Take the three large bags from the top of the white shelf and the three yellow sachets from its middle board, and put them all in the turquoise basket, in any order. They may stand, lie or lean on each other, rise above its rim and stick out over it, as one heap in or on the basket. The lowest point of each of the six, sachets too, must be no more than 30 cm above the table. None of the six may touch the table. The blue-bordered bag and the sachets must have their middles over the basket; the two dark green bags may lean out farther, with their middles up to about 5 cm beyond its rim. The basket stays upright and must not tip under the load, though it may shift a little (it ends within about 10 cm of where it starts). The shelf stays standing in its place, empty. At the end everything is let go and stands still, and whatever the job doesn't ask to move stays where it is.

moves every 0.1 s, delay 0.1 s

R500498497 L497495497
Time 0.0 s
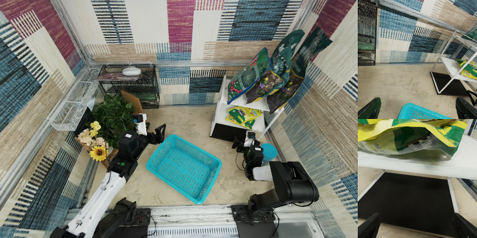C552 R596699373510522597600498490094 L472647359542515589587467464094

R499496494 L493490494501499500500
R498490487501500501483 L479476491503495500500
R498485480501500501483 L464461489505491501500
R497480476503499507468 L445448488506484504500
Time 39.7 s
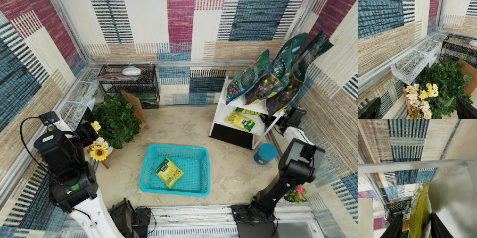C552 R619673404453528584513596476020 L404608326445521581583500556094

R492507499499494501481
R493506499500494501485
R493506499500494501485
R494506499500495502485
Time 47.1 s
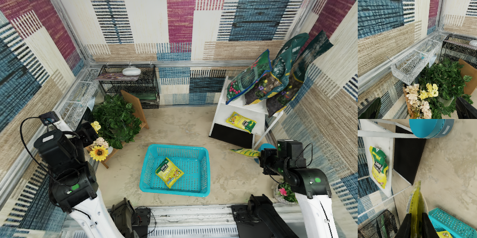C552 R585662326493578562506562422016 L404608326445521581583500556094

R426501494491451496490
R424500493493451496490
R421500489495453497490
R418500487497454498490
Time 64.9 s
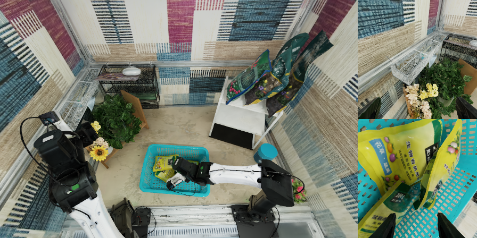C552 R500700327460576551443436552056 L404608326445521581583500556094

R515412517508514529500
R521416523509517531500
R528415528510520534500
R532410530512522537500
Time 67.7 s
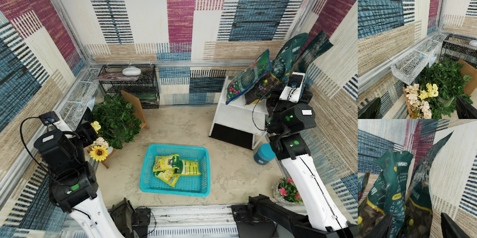C552 R605589361552473581579478443064 L404608326445521581583500556094

R497456474520492503500
R497456474520493502500
R498460475518494502500
R499467479515496502500
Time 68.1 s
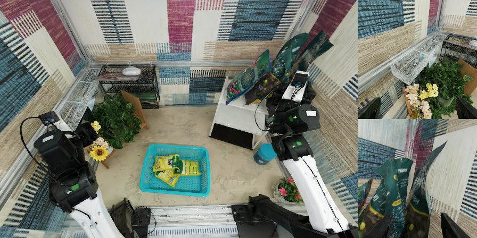C552 R604583358549468581582484445064 L404608326445521581583500556094

R500478487511497501500
R499490495506499501500
R499499502
R499504504
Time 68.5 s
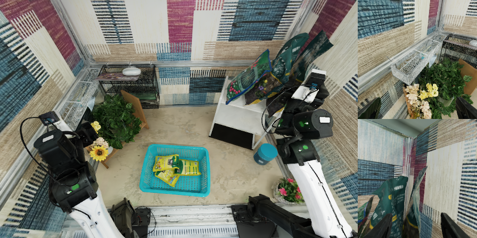C552 R604576353547459578583492445064 L404608326445521581583500556094

R500506505
R500506505
R500506504
R500505503
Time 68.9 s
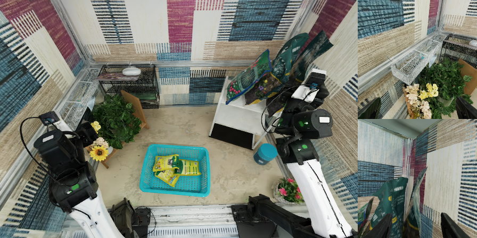C552 R604576354547459578583492445064 L404608326445521581583500556094

R501505502
R501504502
R501504501
R501502501
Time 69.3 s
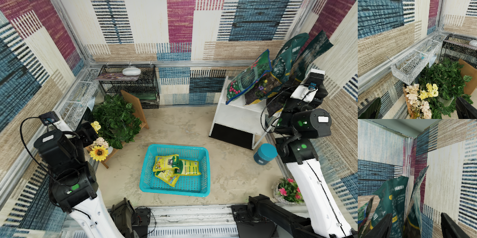C552 R604577355547460578583491445064 L404608326445521581583500556094

R501502500
hold
hold
R503500506
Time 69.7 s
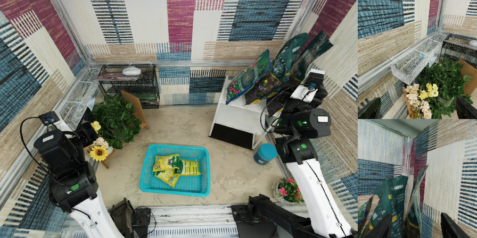C552 R604577355548460578583491445064 L404608326445521581583500556094

R506498512
R512495527
R517489536
R517485538503496500500
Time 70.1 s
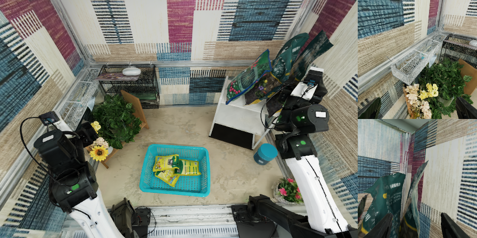C552 R610577360552462577580490441064 L404608326445521581583500556094

R513487538503494500500
R507488528503493499500
R504483516505494500500
R498488510503494499460
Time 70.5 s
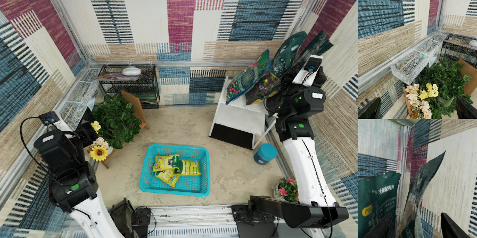C552 R616577372552462577580490441064 L404608326445521581583500556094

R495492508502494499460
R495494504502495499460
R495496504501495500474
R495496504502496500476
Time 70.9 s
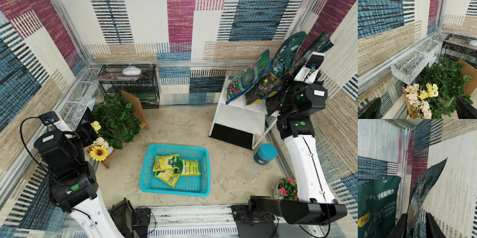C552 R616576373550462577581489442025 L404608326445521581583500556094

R495496504502496500476
R495496504502496500477
R495496503502496500490
R496496503502496501490
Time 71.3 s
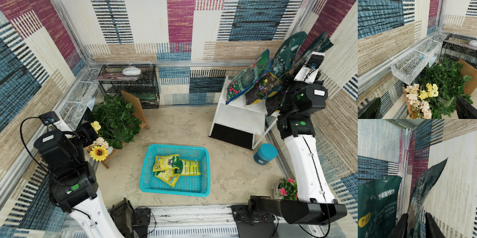C552 R616576373550462578581489443025 L404608326445521581583500556094

R496496502502497501490
R497496501502498501490
R497497500
R497497499
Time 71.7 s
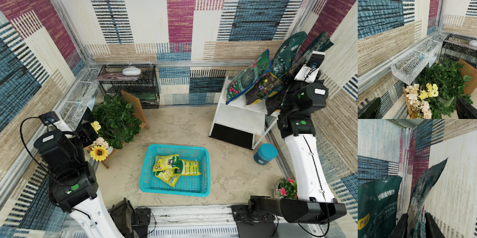C552 R616576374549462579582489444025 L404608326445521581583500556094

R497497499
R497497499
R497497499
R497497499
R497497499
R497497499
R498497499
R498497499
R498497499
R498497499
R498497499
R498497499
R498497499
R499497499
R499497498
R499497498
R499497498
R498491495
R498486493
R497475487
R497465479
R501456469504502500490
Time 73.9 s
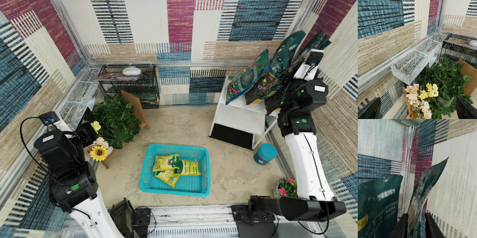C552 R614575376548466581583488446025 L404608326445521581583500556094

R505448458507503499490
R511441440510504498490
R516435425513505498490
R520432404516507498490
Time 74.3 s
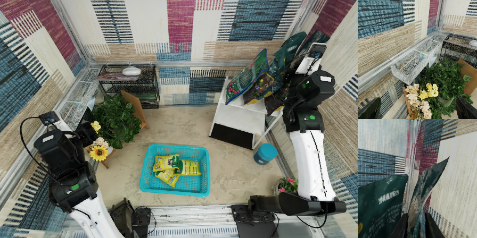C552 R613572375545475586586486451024 L404608326445521581583500556094

R520430386519509497490
R514433367521510497490
R508437357521511496490
R496449363521507498490
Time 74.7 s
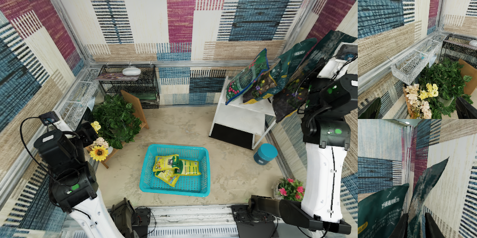C552 R616564353545472585587494452024 L404608326445521581583500556094

R487461377520504499490
R479476404517496502490
R477489429513491504490
R474502455510483508490
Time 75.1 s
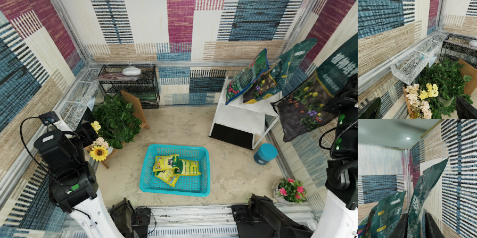C552 R608557321537462585593505463024 L404608326445521581583500556094

R469510474507476510490
R460517493504468513490
R456517500503464514490
R449516508504462514490
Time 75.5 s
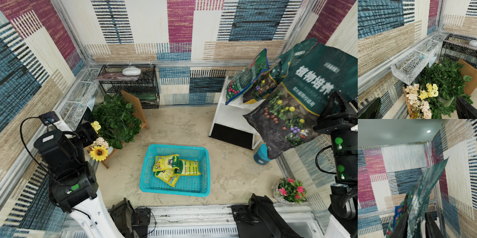C552 R594569322507472596598521499024 L404608326445521581583500556094

R447514514504463514490
R448512522505467514490
R457506527507475516490
R473502534507486518490
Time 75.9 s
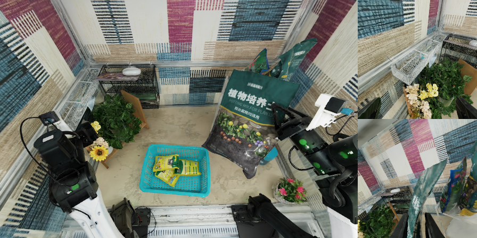C552 R567588332456488589580540545024 L404608326445521581583500556094

R471497537509488518490
R465497535509486518490
R462499531509484518490
R465504530507486517490
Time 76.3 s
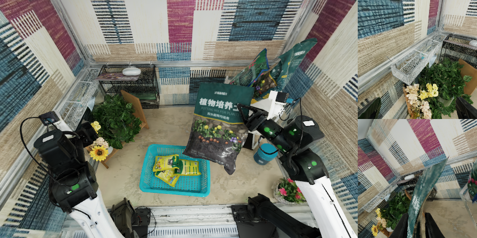C552 R550607350438496578563557553024 L404608326445521581583500556094

R467502526508488517490
R468503524508489517490
R468508525507490517490
R470514526505492516490
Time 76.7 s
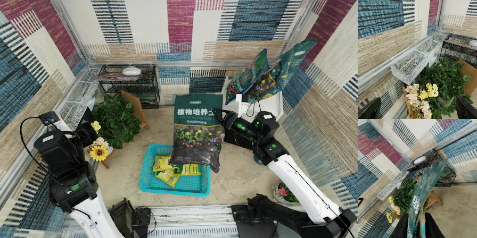C552 R532625359422499562544569557024 L404608326445521581583500556094

R471518527503493515490
R475522525502495514490
R478524524501496513490
R490527518504500512490
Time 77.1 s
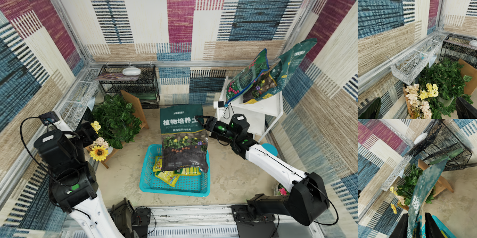C552 R516647366413502549531580552024 L404608326445521581583500556094

R499529514506503511490
R509526511510506510490
R512520511512508509490
R514510512513509508490
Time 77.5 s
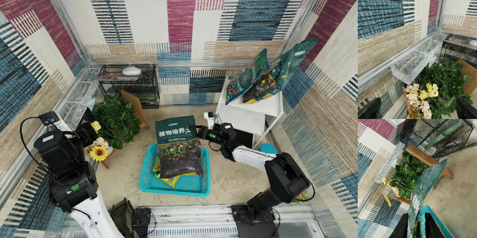C552 R512670366410504544527584548024 L404608326445521581583500556094

R514503512514509508490
R514496513514509508490
R513496513513509507490
R513494513511509506490
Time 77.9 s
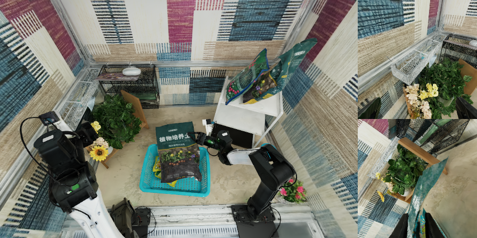C552 R511680365409500542524583551024 L404608326445521581583500556094

R514494514510510504490
R514493515508511503490
R515493516507512501490
R516493517506512501490
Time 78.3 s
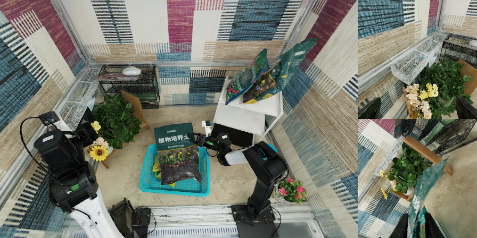C552 R511680364408495539519582554024 L404608326445521581583500556094

R516493517506513500490
R516493517506513500490
R516494518505513500490
R516494518505513500490
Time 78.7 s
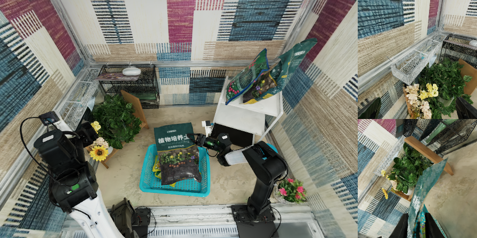C552 R511680364408494539518582555024 L404608326445521581583500556094

R514494517504512500490
R512494515504511500490
R511494515504511500490
R510494515504510500490
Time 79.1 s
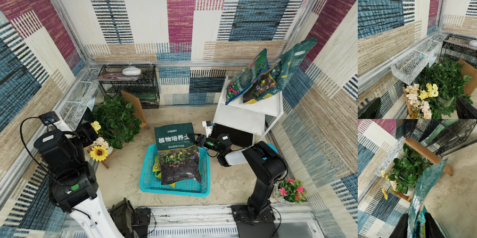C552 R511680365409494541519582555024 L404608326445521581583500556094

R509494513504509500490
R507495511503507500490
R506495509503506500490
R505496507502505500490
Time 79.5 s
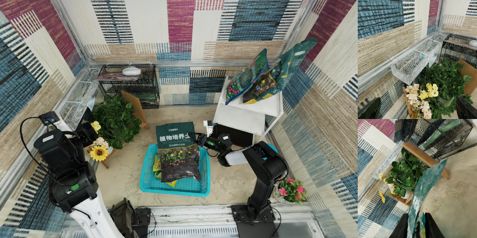C552 R513679366411494544522580555024 L404608326445521581583500556094

R504497506501504500490
R503498504
R502499503
hold
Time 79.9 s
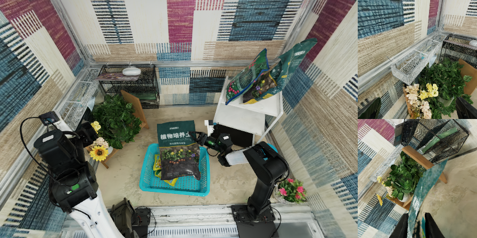C552 R514678368412493548524579556024 L404608326445521581583500556094

hold
hold
R499501499
R498501498
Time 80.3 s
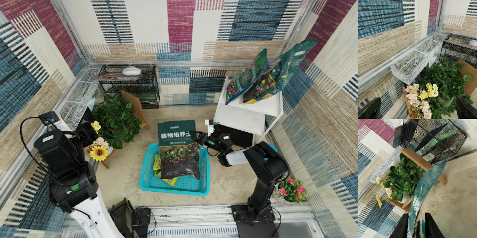C552 R514678368413493549525579556024 L404608326445521581583500556094

R498501498
R498507498
R498513498
R498518498499497499490
R498524498499497499490
R498523498498497499540
R498522497498497498540
R497522495498496497540
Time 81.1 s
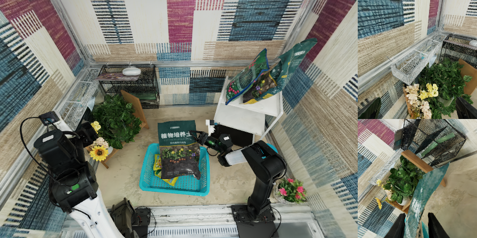C552 R517677371416489553525578557061 L404608326445521581583500556094

R490526488496492495520
R492527482495490494514
R496528479494489494505
R511521472494490494500
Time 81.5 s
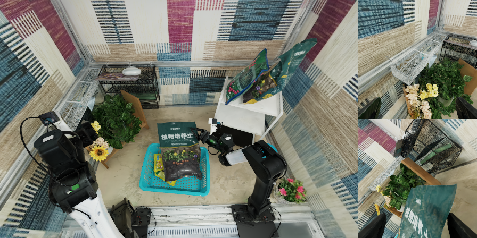C552 R518677372418487555526578557081 L404608326445521581583500556094

R523512466495490494500
R532497462499491495500
R532488463501491496500
R528484468504494495500
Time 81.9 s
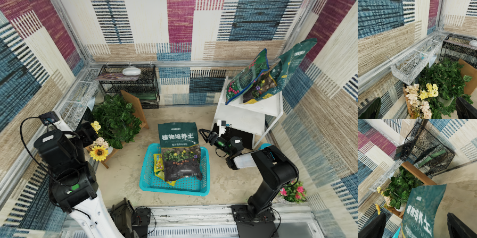C552 R533670367421484559529575559081 L404608326445521581583500556094

R524484474505497494500
R521480481508501492500
R520477486510505491500
R521473490511510489500
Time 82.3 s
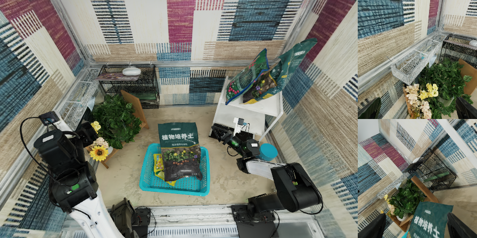C552 R545652362428471563535563570081 L404608326445521581583500556094

R522470495511515488500
R524464502511523485491
R525457509511529483491
R529457511507535480494
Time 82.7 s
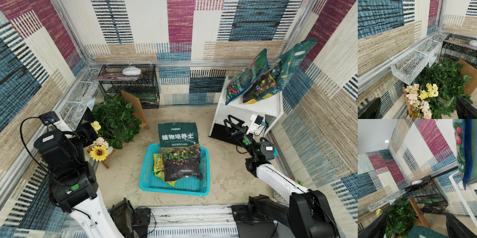C552 R557628358444456570556542571072 L404608326445521581583500556094

R532462512503540478500
R535469510496543476500
R537474510491545474500
R539478509485544472500
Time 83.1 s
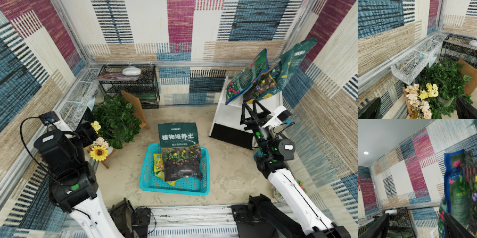C552 R572601354476446580587525543072 L404608326445521581583500556094

R541482509480544471500
R538492511476539472500
R533501513474534474500
R527513525474524478500
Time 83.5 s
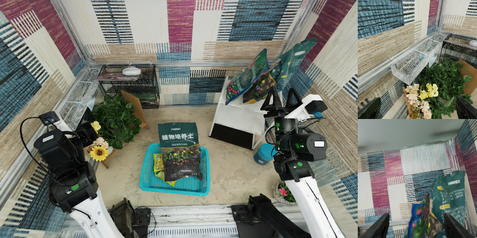C552 R589580346508448585599513498072 L404608326445521581583500556094

R522519538475515481500
R510529548476505485500
R499535551478497489500
R486535541481491491500
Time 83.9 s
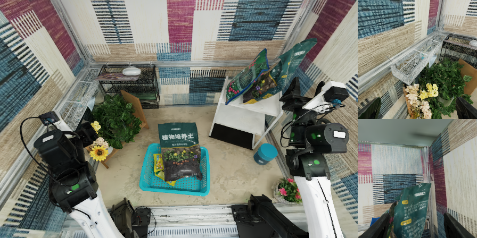C552 R602577350526455586596504473072 L404608326445521581583500556094

R481528529485488493500
R479522522488488493500
R479521520489489494500
R479520519489489494500
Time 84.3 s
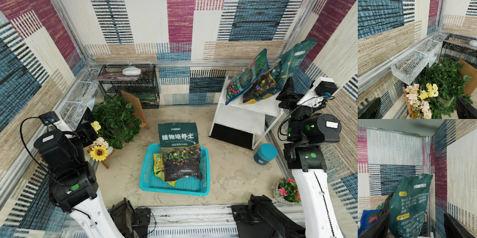C552 R602580355524460588597501474072 L404608326445521581583500556094

R480520519489489494500
R482519517490490495500
R485515512492492496500
R488511509495494497500
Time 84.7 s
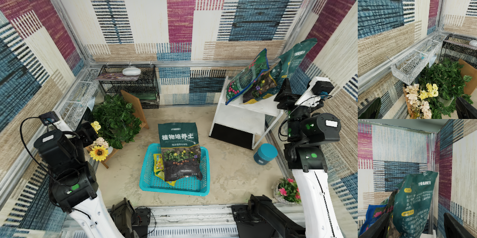C552 R599583356518464591598497479072 L404608326445521581583500556094

R492506506497496498500
R495503503499497499500
R498500500
hold
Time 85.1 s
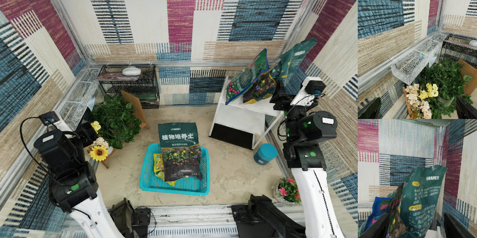C552 R597585359514467594598494484072 L404608326445521581583500556094

hold
R501499499
R501499499
R502499499
R501499499
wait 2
R500498501501502500500
R499497502502504500500
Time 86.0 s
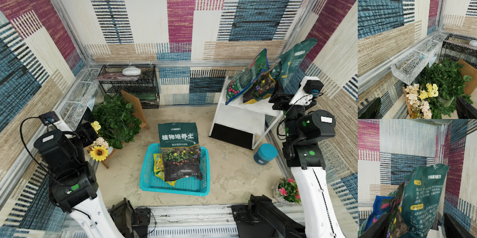C552 R597586359513468594599494484072 L404608326445521581583500556094

R498496505502509499500
R498496509502514499500
R499498510501518499500
R502497508501521500500
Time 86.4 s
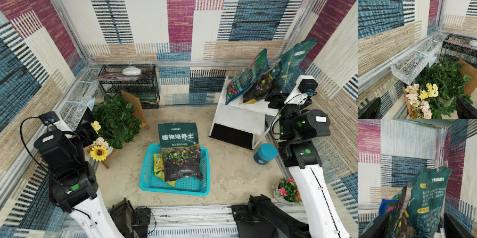C552 R592584361517465592598494479072 L404608326445521581583500556094

R507498509500520500500
R510497508500518501500
R519493515501514501500
R523488521503509501500
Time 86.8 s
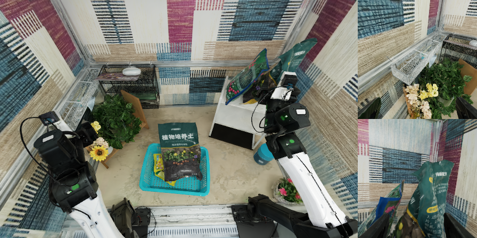C552 R592588368530469590594492466072 L404608326445521581583500556094

R524489529503506501500
R522494533502503501500
R512496529
R507494522502497501500
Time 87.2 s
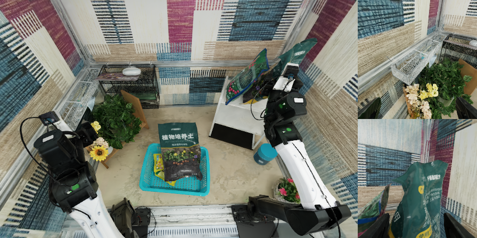C552 R600587378538470587590492458072 L404608326445521581583500556094

R502492511503496501460
R499493506503496500460
R499495503502497500460
R499495502502497500460
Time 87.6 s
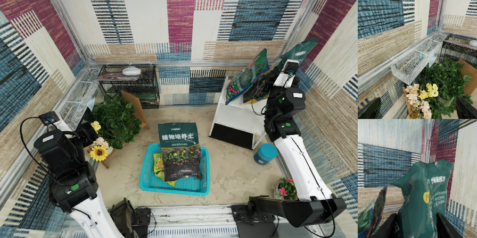C552 R601587380537469588591492459053 L404608326445521581583500556094

R499495502502498501460
R499495502502498501460
R499495501502498501490
R499495501502498501490
